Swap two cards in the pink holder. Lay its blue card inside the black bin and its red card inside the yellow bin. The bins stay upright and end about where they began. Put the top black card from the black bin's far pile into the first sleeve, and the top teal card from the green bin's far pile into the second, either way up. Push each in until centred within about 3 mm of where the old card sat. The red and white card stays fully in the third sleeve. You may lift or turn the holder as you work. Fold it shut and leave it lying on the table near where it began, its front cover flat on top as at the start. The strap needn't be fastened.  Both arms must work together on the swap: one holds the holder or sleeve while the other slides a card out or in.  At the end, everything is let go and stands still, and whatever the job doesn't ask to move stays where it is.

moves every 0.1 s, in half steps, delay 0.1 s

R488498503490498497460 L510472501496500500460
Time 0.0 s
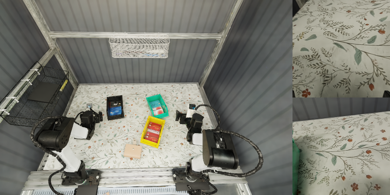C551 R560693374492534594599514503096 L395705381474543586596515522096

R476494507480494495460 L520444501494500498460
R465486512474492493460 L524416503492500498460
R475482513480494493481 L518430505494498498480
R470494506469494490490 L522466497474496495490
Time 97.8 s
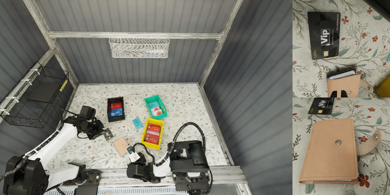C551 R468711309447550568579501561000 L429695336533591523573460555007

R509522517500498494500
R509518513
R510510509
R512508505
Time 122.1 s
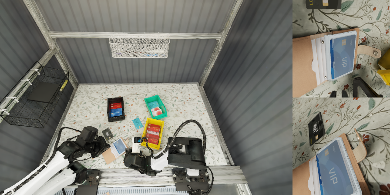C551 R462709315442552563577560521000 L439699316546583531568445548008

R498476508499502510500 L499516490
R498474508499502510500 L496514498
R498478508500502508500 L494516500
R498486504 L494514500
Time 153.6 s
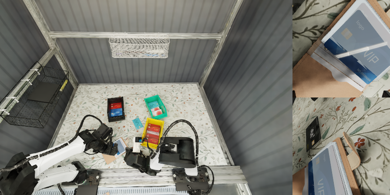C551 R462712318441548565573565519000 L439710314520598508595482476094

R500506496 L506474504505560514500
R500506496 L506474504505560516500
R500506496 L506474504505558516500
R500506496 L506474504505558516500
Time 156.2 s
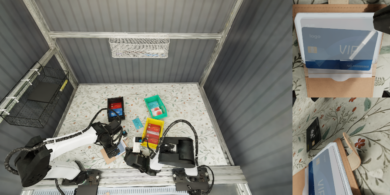C551 R462712318441547565573566519000 L442708316503600501557499418095

R502516494496496496500 L498536500500498502500
R502516494496496496500 L498532498
R502516494496496496500 L498530498
R502516494496496496500 L496530498
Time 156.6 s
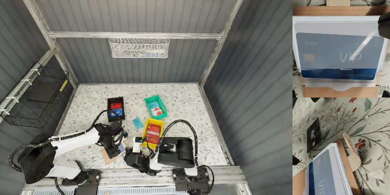C551 R461712318441546566573566519000 L443712316503600501557499418095

R502516494496496496500 L496532498
R502516494496496494500 L494530496
R502516494496496494500 L494524496
R502516494496494494500 L494518496
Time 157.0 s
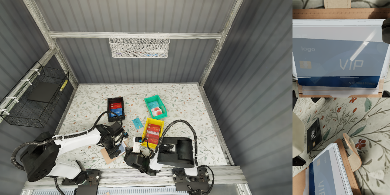C551 R461712318441546566572566519000 L443714316503600501557500418095

R502516492496494494500 L494516496
R502516492496496494500 L492516494
R504516494496496494500 L492516492
R504516494496496494500 L492512494
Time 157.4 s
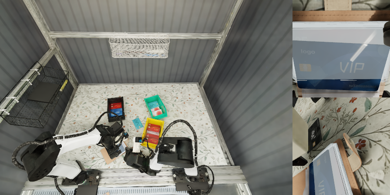C551 R461712318441546566572566519000 L443715317503600502557500418095

R502516492496494494500 L496508496
R502516492496494494500
R504516494496496494500
R504516494496496494500
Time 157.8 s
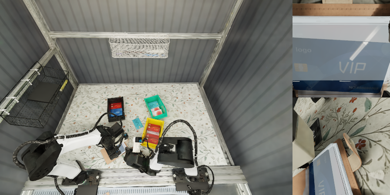C551 R461712318441546566572566519000 L442716316502600501557500418095

R504516494496496494500
R502516492496494494500
R502516492496494494500 L504500502
R502516492496496494500 L508502506
R504516494496496494500 L510500507
R504516494496496494500 L510496509
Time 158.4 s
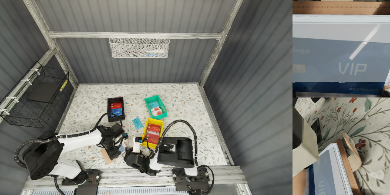C551 R461712318441546566572566519000 L442717316501600500558499418095

R502516494496494494500 L511492511
R502516492496494494500 L511492511502500498495
R502516494496496494500 L512492509502500498495
R504516494496496494500 L512492509502500498495
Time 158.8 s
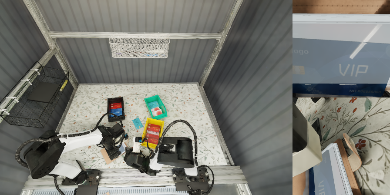C551 R461712318441546566572566519000 L442718316500600500558500418092

R504516494496496494500 L510492507500500496495
R502516494496496494500 L508494504500500496495
R502516492496494494500 L504496502500500498495
R502516492496494494500 L502498500500500500495
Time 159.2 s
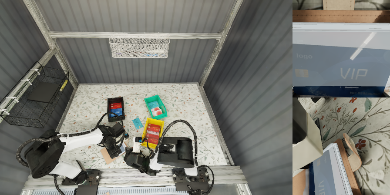C551 R461712318441546566572566519000 L443717317501600501558500418086

R502516492496496494500 L502498500500500500495
R504516494496496494500 L502498502500500500495
R504516494496496494500 L502498502500500500495
R502516492496494494500
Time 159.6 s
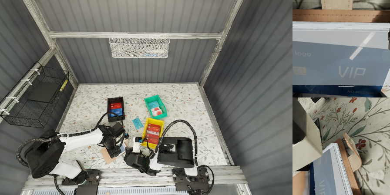C551 R461712318441546566572566519000 L443717316501600500558499418080

R502516492496494494500
R502516492496494494500
R504516494496496494500
R504516494496496494500
R504516494496496494500
R502516494496496494500
R502516494496496494500
R502516492496494494500
R502516492496494494500
R502516492496496494500
R504516494496496494500
R504516494496496494500
R502516492496494494500 L498498500502500500514
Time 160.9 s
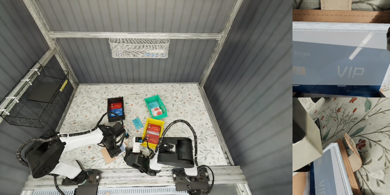C551 R461712318441546566572566519000 L443717316501600500558499418078

R502516492496494494500 L496498498502500500514
R502516492496494494500 L494496494500500498508
R504516494496496494500 L495496488
R504516494496496494500 L489476483496500498460
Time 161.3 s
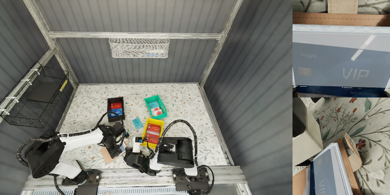C551 R461712318441546566572566519000 L443716318501600502558501418091

R504516494496496494500 L481460479496500498460
R504516494496496494500 L481462481494484494460
R504516494496496494500 L483474483493470488460
R504516494496496494500 L483490481489458485465
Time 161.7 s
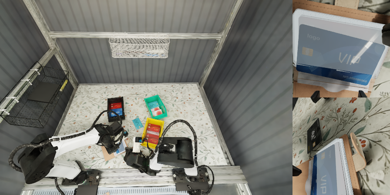C551 R461712318441546566572566519000 L443711318504600505560502420033

R504514494496496494500 L485498477487452481485
R504514494496496494500 L488502471485450479500
R504514494496496494500 L490506471485448477500
R504516494496496494500 L495504476485448475500
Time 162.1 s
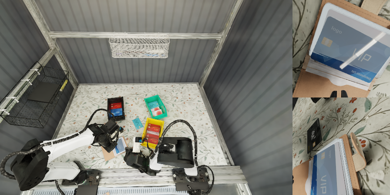C551 R461712318441546566572566519000 L441709319510599507577496436007

R504514494496496494500 L497506480487448475500
R504514494496496494500 L499504482487448475500
R504514494496496494500 L499504482487448473500
R504516494496496494500 L499504482487448473500
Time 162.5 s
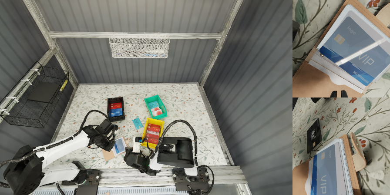C551 R461712318441546566572566519000 L440708319519598510590487457007

R504514494496496494500 L499506482487448473500
R504514494496496494500 L499506484487448473500
R504514494496496494500 L501506486489448473500
R504514494496496494500 L501506486489448473500
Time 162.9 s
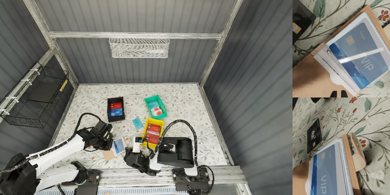C551 R461712318441546566572566519000 L439708319526596514596477482007

R504516494496496494500 L503506486489448473500
R504514494496496494500 L501508488490448471500
R504514494496496494500 L501510488490446471500
R504514494496496494500 L503512490488448469500
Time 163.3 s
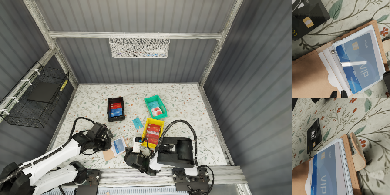C551 R461712318441546566572566519000 L438707320532592522594466507007

R504514494496496494500 L504514492486450467500
R504514494496496494500 L506520494484454465500
R504514494496496494500 L510524493484456463500
R504514494496496494500 L514526493486462463500
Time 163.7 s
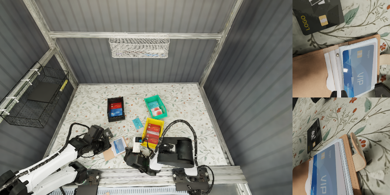C551 R461712318441546566572566519000 L438709320537589528584455531007

R504514494496496494500 L518524493488464465500
R504516494496496494500 L520522497491476473500
R504514494496496494500 L522520499493486482500
R504514494496496494500 L522522501497496486500
